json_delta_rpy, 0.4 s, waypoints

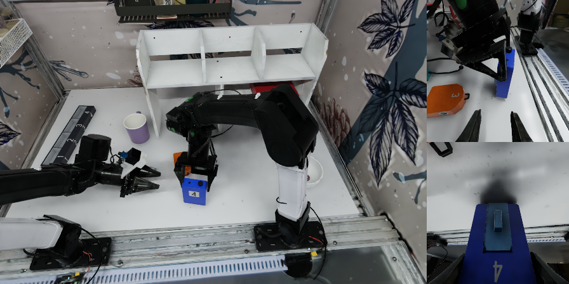R 139 -41 96, -43 14 -89, -21 -98 -5, 70. L 157 73 107, -3 -94 -35, -100 2 2, 31. Camera -227 -69 712, 65 -5 -76, -8 -100 -1

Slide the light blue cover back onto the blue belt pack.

{"right": {"position": {"x": -3.1, "y": -13.6, "z": 4.3}, "rotation": {"roll": -3.3, "pitch": 1.2, "yaw": -0.4}, "grip": 0.29}, "left": {"rotation": {"roll": 0.1, "pitch": 0.0, "yaw": 0.1}}}
